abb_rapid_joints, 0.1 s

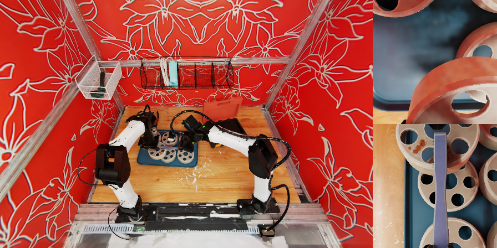R joints 46 109 89 -40 -20 -30, 290 73 136, 9 58 -81, 99 -16 -1, 12. L joints -12 101 80 -70 0 -3, 314 240 100, 0 0 -100, -15 -99 0, 41. Camera -143 45 865, 64 -2 -77, -5 -100 -2
T_ROB_R: MoveAbsJ [46.1,109.0,89.3,-40.1,-19.7,-29.6], vmax, fine, tool0;
T_ROB_R: g_MoveTo 11.9;
T_ROB_L: MoveAbsJ [-12.2,101.1,80.3,-69.5,-0.4,-3.0], vmax, fine, tool0;
T_ROB_L: g_MoveTo 40.8;

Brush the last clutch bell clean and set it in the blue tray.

T_ROB_R: MoveAbsJ [45.5,112.9,95.0,-47.4,-17.3,-31.6], vmax, fine, tool0;
T_ROB_R: g_MoveTo 0.0;
T_ROB_L: MoveAbsJ [-12.2,101.0,80.1,-69.3,-0.5,-5.6], vmax, fine, tool0;
T_ROB_L: g_MoveTo 20.4;
